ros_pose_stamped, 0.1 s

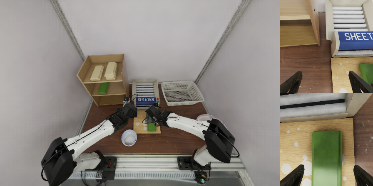R 292 -59 72, 47 7 -88, -4 -99 -11, 84. L 328 132 159, 78 -3 -63, -3 -100 1, 89. Camera -42 39 795, 64 1 -77, 0 -100 -1
right_pose: {position: {x: 0.2925, y: -0.0587, z: 0.0725}, orientation: {x: -0.969, y: 0.033, z: -0.240, w: 0.047}}
right_gripper: {position: 0.0844}
left_pose: {position: {x: 0.3280, y: 0.1324, z: 0.1592}, orientation: {x: 0.901, y: -0.011, z: 0.433, w: 0.012}}
left_gripper: {position: 0.0895}

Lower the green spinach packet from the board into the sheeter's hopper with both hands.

right_pose: {position: {x: 0.3011, y: -0.0783, z: 0.0855}, orientation: {x: -0.962, y: 0.051, z: -0.230, w: 0.135}}
right_gripper: {position: 0.0729}
left_pose: {position: {x: 0.3120, y: 0.1011, z: 0.1433}, orientation: {x: 0.921, y: -0.001, z: 0.389, w: -0.008}}
left_gripper: {position: 0.0901}
